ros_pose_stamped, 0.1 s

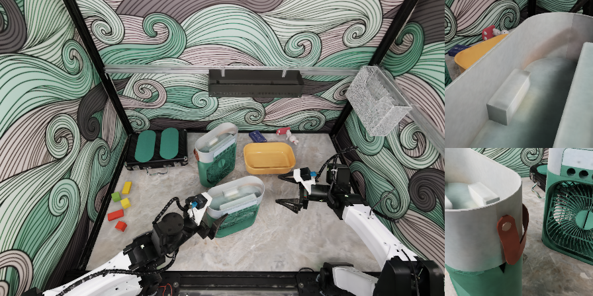R 259 -144 220, 23 95 -20, 97 -24 -1, 93. L 190 84 221, 69 -69 -21, -71 -70 -1, 89. Camera -120 62 884, 65 0 -76, 0 -100 1
right_pose: {position: {x: 0.2590, y: -0.1442, z: 0.2197}, orientation: {x: -0.611, y: -0.476, z: -0.496, w: 0.392}}
right_gripper: {position: 0.0932}
left_pose: {position: {x: 0.1895, y: 0.0844, z: 0.2214}, orientation: {x: 0.717, y: -0.303, z: 0.580, w: 0.239}}
left_gripper: {position: 0.0885}

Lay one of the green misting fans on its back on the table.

right_pose: {position: {x: 0.2435, y: -0.1335, z: 0.2292}, orientation: {x: -0.583, y: -0.496, z: -0.478, w: 0.432}}
left_pose: {position: {x: 0.1899, y: 0.0834, z: 0.2243}, orientation: {x: 0.716, y: -0.298, z: 0.584, w: 0.241}}
left_gripper: {position: 0.0829}
